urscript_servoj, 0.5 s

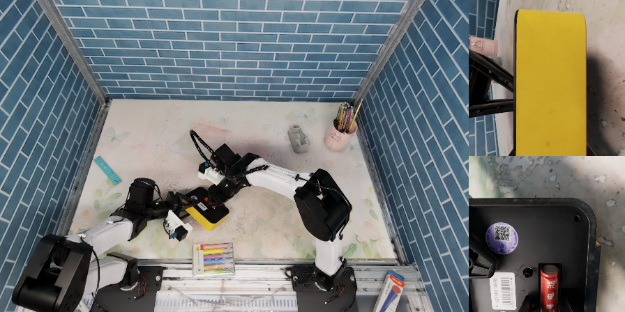R joints 46 113 79 -40 -30 5, 233 54 64, -20 53 -83, 65 -56 -51, 19. L joints -14 71 15 12 47 109, 216 121 63, 28 -83 -48, -41 35 -84, 41. Camera -98 -5 909, 52 -2 -85, 0 -100 2
servoj([0.8047, 1.9650, 1.3843, -0.7060, -0.5318, 0.0889]) # right
rq_move(203) # right
servoj([-0.2494, 1.2390, 0.2623, 0.2118, 0.8212, 1.9012]) # left
rq_move(142) # left

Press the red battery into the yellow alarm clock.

servoj([0.7843, 2.0692, 1.6095, -0.9685, -0.5264, 0.0046]) # right
servoj([-0.2482, 1.2472, 0.2719, 0.2004, 0.8331, 1.8970]) # left
rq_move(255) # left
